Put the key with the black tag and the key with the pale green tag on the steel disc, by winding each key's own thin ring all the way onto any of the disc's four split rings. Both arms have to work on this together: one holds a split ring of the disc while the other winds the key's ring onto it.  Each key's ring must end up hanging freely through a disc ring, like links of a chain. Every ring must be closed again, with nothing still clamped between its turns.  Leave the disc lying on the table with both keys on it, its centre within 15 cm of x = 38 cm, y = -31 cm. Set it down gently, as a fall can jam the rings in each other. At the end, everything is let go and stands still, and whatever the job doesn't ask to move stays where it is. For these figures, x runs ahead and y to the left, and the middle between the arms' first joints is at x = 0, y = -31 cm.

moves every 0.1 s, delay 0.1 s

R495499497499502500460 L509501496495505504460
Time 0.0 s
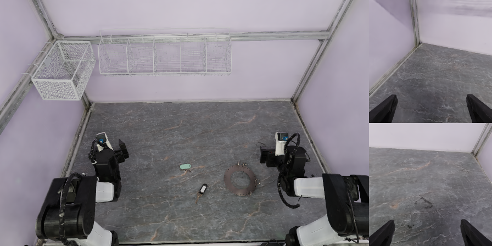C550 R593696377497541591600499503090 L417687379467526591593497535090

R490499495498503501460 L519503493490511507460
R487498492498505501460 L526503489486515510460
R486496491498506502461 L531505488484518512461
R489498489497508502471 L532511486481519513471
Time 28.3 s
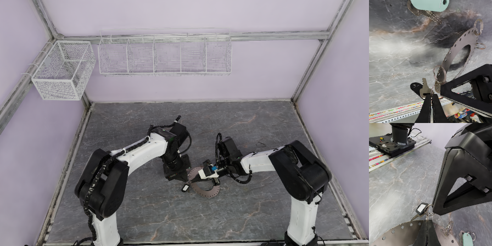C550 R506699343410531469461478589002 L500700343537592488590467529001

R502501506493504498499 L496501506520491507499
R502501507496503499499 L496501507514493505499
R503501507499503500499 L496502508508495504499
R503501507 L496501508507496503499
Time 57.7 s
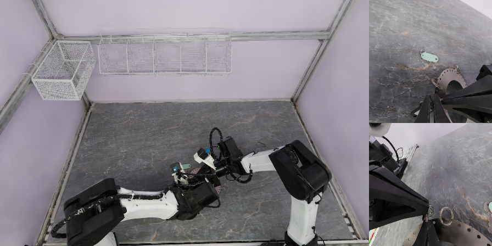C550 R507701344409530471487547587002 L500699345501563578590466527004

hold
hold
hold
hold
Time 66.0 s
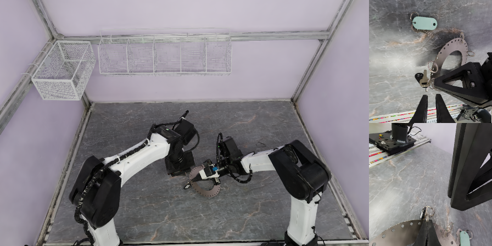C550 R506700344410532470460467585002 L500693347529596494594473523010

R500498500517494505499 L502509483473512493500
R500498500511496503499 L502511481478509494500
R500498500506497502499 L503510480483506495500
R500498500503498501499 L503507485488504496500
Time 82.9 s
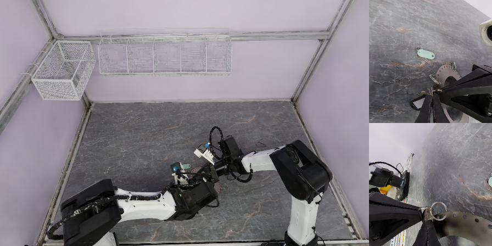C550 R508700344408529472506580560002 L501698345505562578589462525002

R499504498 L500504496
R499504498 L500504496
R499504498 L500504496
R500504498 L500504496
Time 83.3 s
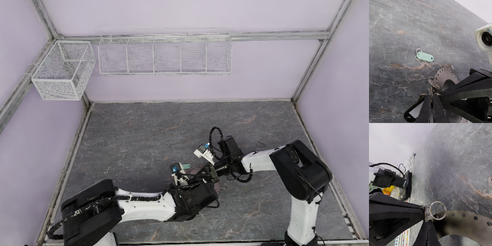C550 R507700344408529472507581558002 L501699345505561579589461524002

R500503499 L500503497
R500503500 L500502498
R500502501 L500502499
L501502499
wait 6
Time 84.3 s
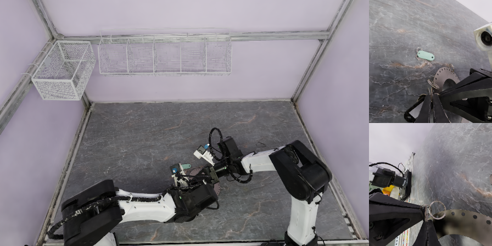C550 R507701343409529472508581558002 L501699344505561579589461524002

L501500499501503496499
L501500499503505493499
L500500499505508490499
R500498501 L501497500505509489499
R500497502 L502496501506510489499
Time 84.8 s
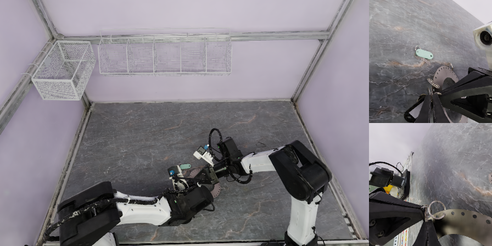C550 R507702343409531472509581559002 L501700344514557581586453518002

R500497502 L502496501506510489499
R500497502 L502496501507510489499
R500497501 L502496501507510489499
R500497501 L502495501506507493499
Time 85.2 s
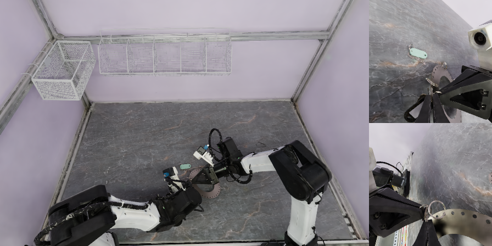C550 R507702343409531472509580559002 L501700343528550582581441508002

R499497500 L503494501504505496499
R499497500 L502495501503503499499
R499497500 L502495501502502499499
R499497500 L502495501
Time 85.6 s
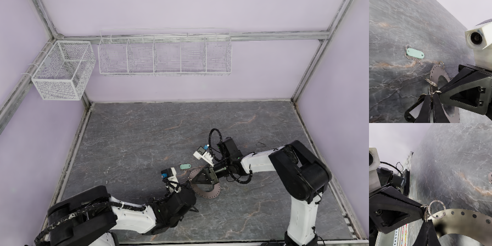C550 R507702343409531472509580559002 L501700343530548582580441505002

R499497500 L502495501
R499497500 L502496501
R500497501 L502496501
R499498501 L501496501
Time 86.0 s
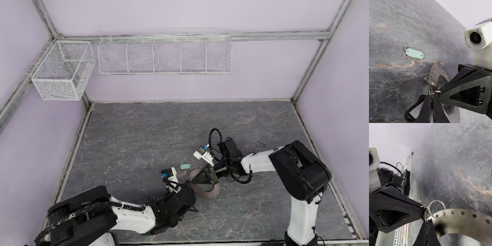C550 R507702343409530472509581558002 L501700343531548582580441504002

R499498500 L501497501
L501498500
L501498500
L501498500
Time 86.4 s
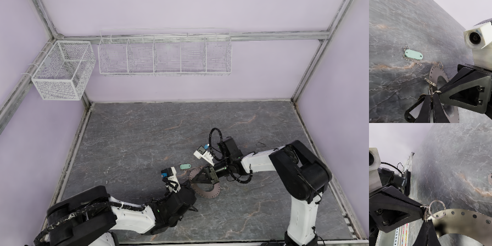C550 R507701343409530472508581559002 L501700344531547582580440504002

L501498500
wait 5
L501500501
hold
L501501502
L501501503
L501501502
L501501502
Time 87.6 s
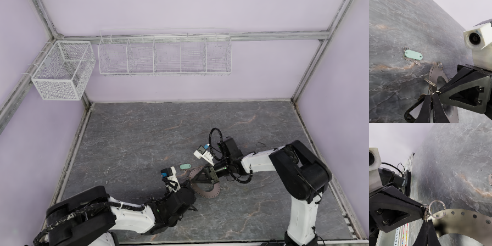C550 R507701343409530472508581559002 L501700344532547582580440504002

L501501502
L501501502
L501501502
L501501502
L501501501
hold
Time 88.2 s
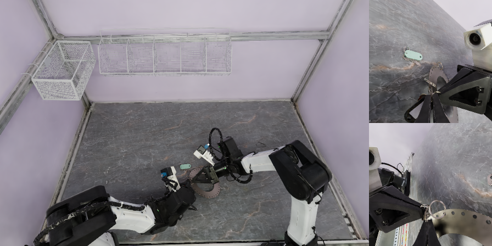C550 R507701343409530473509580559002 L501700344532547582580440504002

hold
hold
L501500499
L501499498
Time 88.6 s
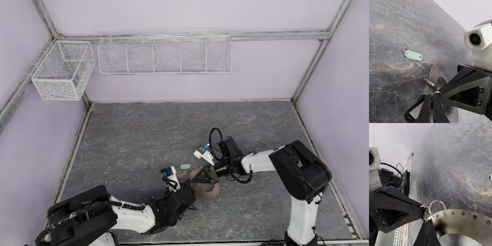C550 R507701344409530473509580559002 L501700344532547582580440504002

L500499497
L501498497
L500497496
L500497495
L500497495
L500497495
L500497496
L500497496
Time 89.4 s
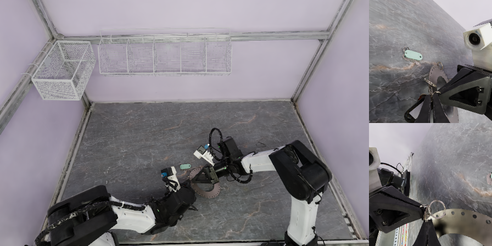C550 R507701343409530473509581558002 L501700344532547582580440504002

L500497496
L500497497
L499498498
R501501502
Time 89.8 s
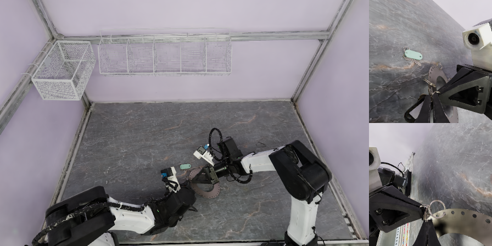C550 R507701343409529471508581558002 L501699343531547582580440504002

R501501502
R501501503
R501501503
R501501503
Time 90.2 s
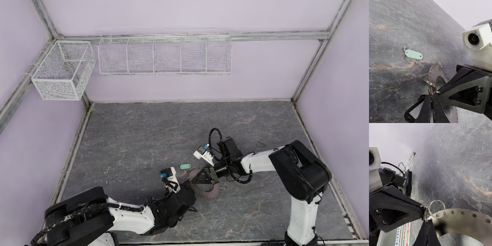C550 R507701342409529471507581558002 L501699343532547582580440504002

R501501503
R501501503
R501501503
R501501502
R501501503
R500501503
R500501502
R500501502
R500501502
R500501502
R500501502
R500501502
R500501502
R500501502 L500500500500500500514
R500501502 L500500500500500500506
hold
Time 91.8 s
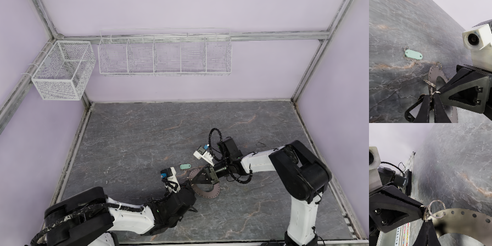C550 R507701343409529471507581558002 L500699343530547583580440504010

L502501499
L503501499
L503501499
L503501499
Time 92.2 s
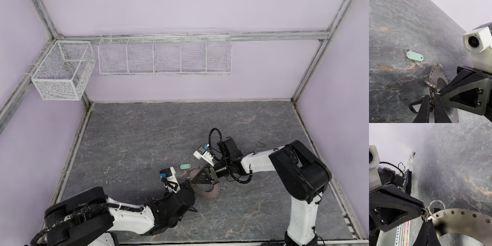C550 R507701343409530471508581558002 L500699344530547583580440505005

L503501498
L503501498
L503501499
L502501499
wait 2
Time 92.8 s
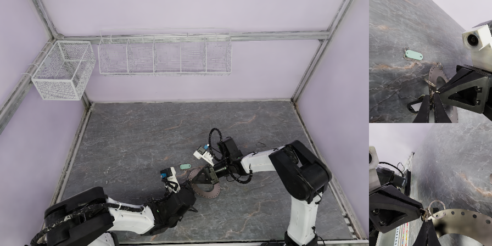C550 R507701343409530472508581558002 L501699343531547583580440504005

hold
hold
hold
L500500501500500500508
L500500501500500500508
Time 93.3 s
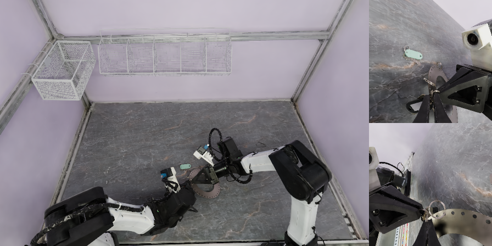C550 R507701343409530472508581558002 L501699343532547582580440504008

L500500500500500500505
hold
hold
hold
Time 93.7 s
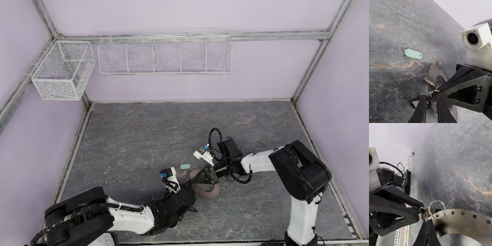C550 R507701343409530472508581558002 L501699343532547582580440504012

L498497497
L496495493
L494494490
L493496489
L490501489
